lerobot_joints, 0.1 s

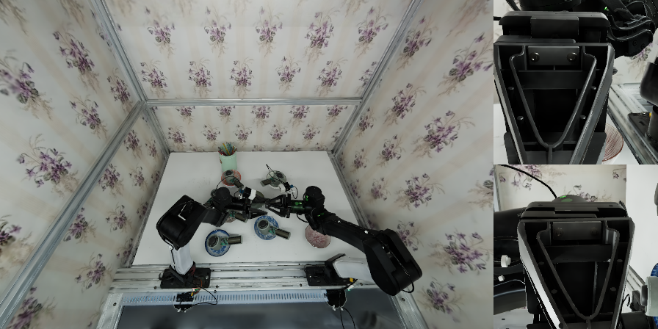R joints 21 76 27 36 -59 81, 236 -47 208, 14 98 -11, -3 -11 -99, 31. L joints -33 105 38 76 67 -10, 230 -30 202, -17 -98 6, -98 17 4, 49. Camera -122 58 896, 65 -2 -76, -2 -100 1
{"right_j1.pos": 21.2, "right_j2.pos": 75.9, "right_j3.pos": 27.5, "right_j4.pos": 35.5, "right_j5.pos": -58.9, "right_j6.pos": 80.7, "right_grip.pos": 34, "left_j1.pos": -33.2, "left_j2.pos": 105.2, "left_j3.pos": 37.8, "left_j4.pos": 76.3, "left_j5.pos": 66.8, "left_j6.pos": -10.3, "left_grip.pos": 55}

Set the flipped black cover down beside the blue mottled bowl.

{"right_j1.pos": 21.2, "right_j2.pos": 75.9, "right_j3.pos": 27.5, "right_j4.pos": 35.5, "right_j5.pos": -58.9, "right_j6.pos": 80.7, "right_grip.pos": 0, "left_j1.pos": -33.3, "left_j2.pos": 105.0, "left_j3.pos": 38.0, "left_j4.pos": 76.6, "left_j5.pos": 65.3, "left_j6.pos": -10.3, "left_grip.pos": 55}
